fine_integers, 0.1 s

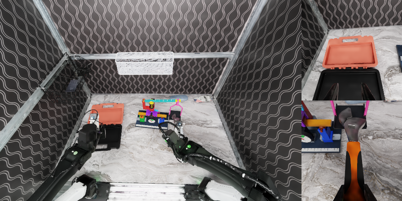R 266 -170 151, 74 -8 -67, -11 -99 1, 26. L 294 284 222, 88 17 -44, 12 -98 -14, 35. Camera -82 -44 870, 66 4 -75, 3 -100 -3
26560,-16980,15114,28250,-1488,12506,2583,29373,28434,22183,-25224,-428,-15443,3500

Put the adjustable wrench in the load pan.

27677,-16445,15359,28483,-1447,12704,0,29373,28434,22183,-25229,-424,-15431,3520
